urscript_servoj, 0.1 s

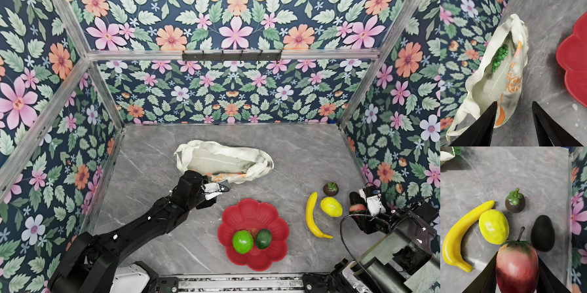R joints -55 70 35 -36 -41 -64, 221 -434 85, 67 16 -73, 26 -96 3, 48. L joints -33 73 36 2 1 46, 309 95 133, 67 -47 -58, -74 -34 -58, 55. Camera -115 69 882, 63 -1 -78, -2 -100 0
servoj([-0.9579, 1.2164, 0.6108, -0.6282, -0.7188, -1.1175]) # right
rq_move(126) # right
servoj([-0.5817, 1.2714, 0.6264, 0.0373, 0.0194, 0.7984]) # left
rq_move(107) # left

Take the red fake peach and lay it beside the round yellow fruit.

servoj([-0.9635, 1.3363, 0.4860, -0.4332, -0.6930, -1.0987]) # right
rq_move(141) # right
rq_move(108) # left
